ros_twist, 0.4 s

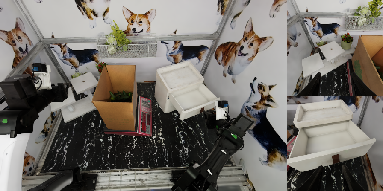R 259 -407 249, 92 12 -37, 11 -99 -5, 39. L 299 304 444, 93 0 -38, 0 -100 0, 59. Camera -122 -47 854, 65 -2 -76, -4 -100 -1

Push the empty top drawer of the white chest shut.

right_twist: {linear: {x: 0.012, y: -0.008, z: -0.099}, angular: {x: 0.07, y: 0.08, z: 0.03}}
right_gripper: {position: 0.038}
left_twist: {linear: {x: 0.000, y: 0.000, z: 0.000}, angular: {x: 0.00, y: 0.00, z: 0.00}}
left_gripper: {position: 0.060}
